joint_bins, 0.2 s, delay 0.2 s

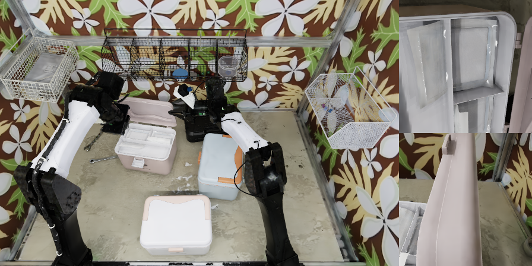R joints 19 132 118 -9 -57 -27, 515 44 247, 17 96 -22, 98 -14 13, 39. L joints -14 112 122 -77 -1 -94, 431 206 240, 36 -6 -93, 92 -16 37, 0. Camera -106 -59 876, 63 0 -78, 0 -100 0

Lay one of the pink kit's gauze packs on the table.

128 128 128 128 128 128 100 129 119 99 157 129 129 139
